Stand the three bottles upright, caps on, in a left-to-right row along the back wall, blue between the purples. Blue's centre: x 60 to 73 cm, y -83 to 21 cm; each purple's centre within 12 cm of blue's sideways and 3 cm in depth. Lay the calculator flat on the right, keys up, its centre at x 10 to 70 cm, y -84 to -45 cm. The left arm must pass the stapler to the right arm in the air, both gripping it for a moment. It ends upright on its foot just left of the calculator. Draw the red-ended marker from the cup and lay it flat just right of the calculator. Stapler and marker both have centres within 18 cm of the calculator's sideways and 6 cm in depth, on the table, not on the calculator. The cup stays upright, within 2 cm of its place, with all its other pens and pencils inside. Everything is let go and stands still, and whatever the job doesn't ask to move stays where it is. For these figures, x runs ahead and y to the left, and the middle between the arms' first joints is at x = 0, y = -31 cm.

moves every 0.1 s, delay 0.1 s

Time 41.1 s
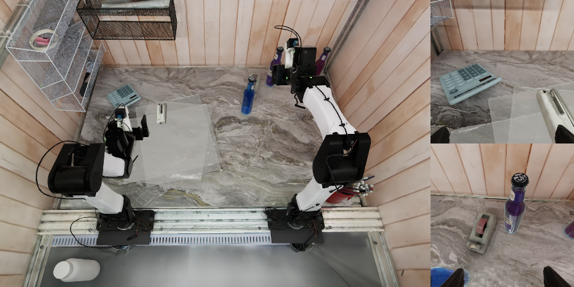C562 R560670420492558581600500509068 L415702391498520598600499502095

R467488484505492501500
R469487485506492501500
R473487486506493501500
R472489485506493501500
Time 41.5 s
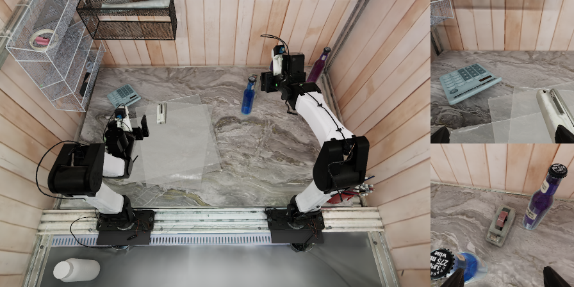C562 R548673414484559579598500519068 L415702391498520598600499502095

R472487487506493501500
R479486490506495501500
R484485492506497501500
R487485493505497501500
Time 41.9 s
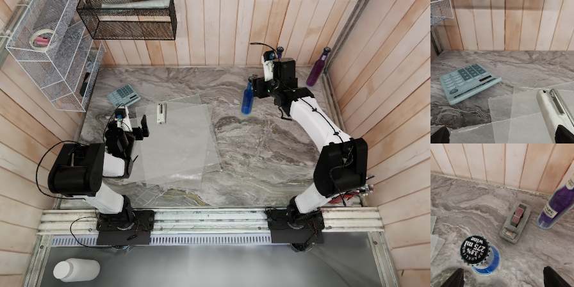C562 R541675411480558579597500525068 L415702391498520598600499502095

R488485493505498502500
R489485494505498502500
R489486493505498502500
R489485494505498502500
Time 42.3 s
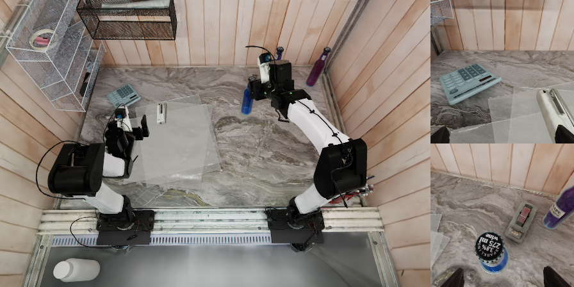C562 R538675410478558578596500527068 L415702391498520598600499502095

R489485494505498502500
R492484495504498502500
R495484496504499502500
R497483497504499502500
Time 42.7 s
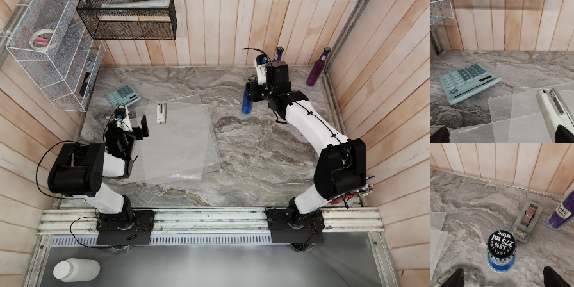C562 R535676409477558578596499529068 L415702391498520598600499502095

R497483497504500502500
R497483497504499502500
R497483497504499502500
R497485497504499502500
R497490498503500502500
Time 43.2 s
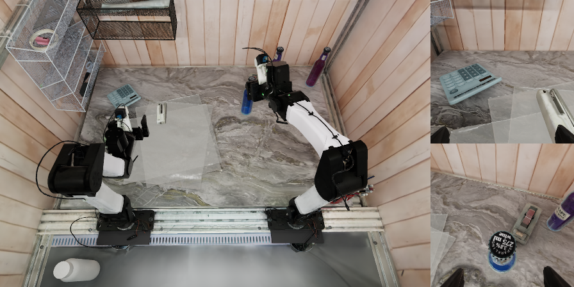C562 R535673408476556579596499529068 L415702391498520598600499502095

R498496500
hold
R500502501
R500503501
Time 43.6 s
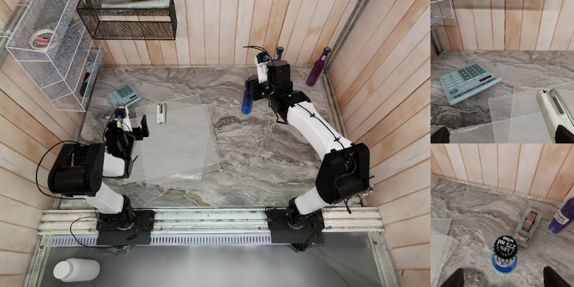C562 R534671408475554581596500529068 L415702391498520598600499502095

R500503500
R500503500
R501503500
R501503500
R500502500
R500502500
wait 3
R498511507
R497521514
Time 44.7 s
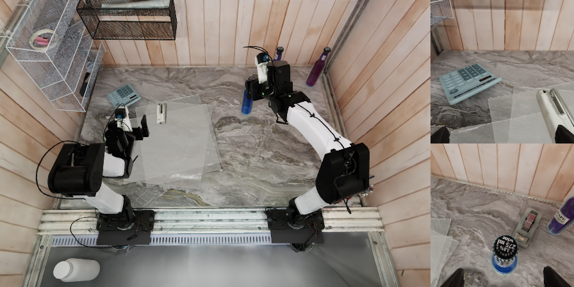C562 R534671408475554581596500529068 L415702391498520598600499502095

R495528519
R495531519
R496524517
R498514514
